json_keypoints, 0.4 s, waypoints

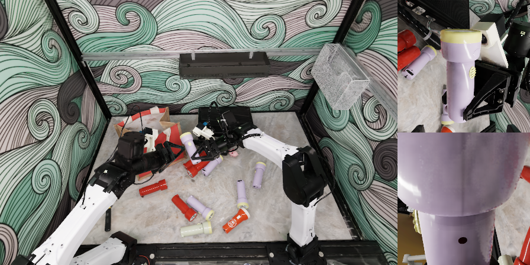R 279 53 229, -39 90 -20, 39 -3 -92, 37. L 261 115 283, 56 -68 -46, -3 -57 82, 64. Camera -161 25 879, 66 2 -75, -1 -100 -3
{"right": {"points": [326.5, -54.9, 252.5, 268.2, 53.8, 255.3, 290.3, 51.9, 202.4]}, "left": {"points": [193.4, 197.0, 338.1, 260.1, 90.6, 317.4, 262.4, 139.0, 248.3]}}

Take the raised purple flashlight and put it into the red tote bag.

{"right": {"points": [326.6, -54.6, 251.7, 272.4, 53.8, 244.5, 286.9, 52.3, 209.9]}, "left": {"points": [226.7, 178.6, 322.1, 289.9, 70.7, 297.4, 292.0, 121.8, 228.6]}}
